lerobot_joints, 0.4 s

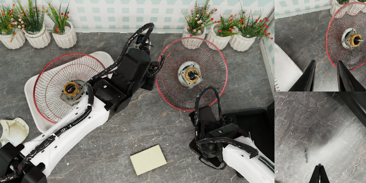R joints 20 87 50 -49 9 60, 245 -240 51, 12 -12 -99, -65 -76 1, 3. L joints -40 118 102 -19 -9 -15, 475 -51 201, 71 -37 -60, -39 -92 12, 32. Camera 72 1 867, 43 -3 -90, -2 -100 2
{"right_j1.pos": 20.4, "right_j2.pos": 86.5, "right_j3.pos": 50.0, "right_j4.pos": -48.8, "right_j5.pos": 8.7, "right_j6.pos": 60.1, "right_grip.pos": 3, "left_j1.pos": -40.3, "left_j2.pos": 118.4, "left_j3.pos": 101.6, "left_j4.pos": -19.1, "left_j5.pos": -8.6, "left_j6.pos": -14.5, "left_grip.pos": 35}

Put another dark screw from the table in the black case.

{"right_j1.pos": 20.4, "right_j2.pos": 85.4, "right_j3.pos": 51.8, "right_j4.pos": -51.3, "right_j5.pos": 8.9, "right_j6.pos": 60.1, "right_grip.pos": 0, "left_j1.pos": -40.3, "left_j2.pos": 118.4, "left_j3.pos": 101.6, "left_j4.pos": -19.1, "left_j5.pos": -8.6, "left_j6.pos": -14.5, "left_grip.pos": 36}
